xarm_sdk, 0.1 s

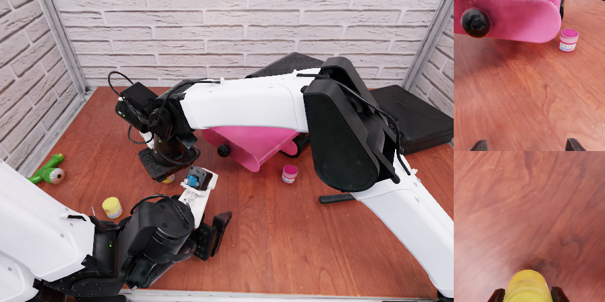R 294 186 47, 33 26 -91, 64 -77 1, 32. L 177 71 64, 79 -47 -40, -51 -86 0, 57. Camera -128 33 502, 73 2 -68, 2 -100 -1
right.set_servo_cartesian([294.4, 185.7, 47.4, 179.3, -24.6, 39.8])
right.set_gripper_position(310)
left.set_servo_cartesian([176.8, 70.9, 63.6, -179.4, -66.3, -31.5])
left.set_gripper_position(546)

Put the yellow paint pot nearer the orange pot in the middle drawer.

right.set_servo_cartesian([295.7, 172.7, 100.4, 179.9, -26.0, 39.6])
right.set_gripper_position(229)
left.set_servo_cartesian([176.8, 71.1, 63.4, -179.3, -66.2, -31.6])
left.set_gripper_position(554)
